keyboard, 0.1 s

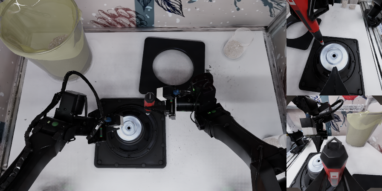R 9 668 192, -98 17 4, 4 2 100, 32. L -105 715 114, 73 68 5, 9 -3 -100, 0. Camera 848, -1 95 31, 100 1 0

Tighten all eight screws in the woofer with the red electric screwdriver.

R> x32
